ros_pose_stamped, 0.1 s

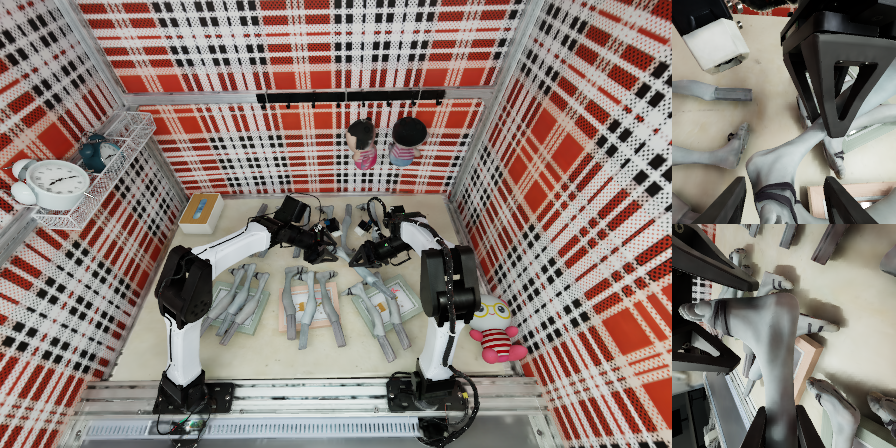R 333 -132 127, -8 79 -60, 31 -55 -77, 21. L 371 -67 144, 2 -79 -62, -100 -5 3, 53. Camera -128 -83 876, 64 1 -77, -1 -100 -2
right_pose: {position: {x: 0.3329, y: -0.1321, z: 0.1270}, orientation: {x: -0.881, y: -0.160, z: -0.034, w: 0.444}}
right_gripper: {position: 0.0212}
left_pose: {position: {x: 0.3711, y: -0.0668, z: 0.1437}, orientation: {x: 0.655, y: -0.616, z: 0.307, w: 0.311}}
left_gripper: {position: 0.0534}

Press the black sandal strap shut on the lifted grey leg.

right_pose: {position: {x: 0.3329, y: -0.1322, z: 0.1268}, orientation: {x: -0.881, y: -0.161, z: -0.034, w: 0.444}}
right_gripper: {position: 0.0019}
left_pose: {position: {x: 0.3669, y: -0.0570, z: 0.1468}, orientation: {x: 0.656, y: -0.618, z: 0.299, w: 0.314}}
left_gripper: {position: 0.0543}
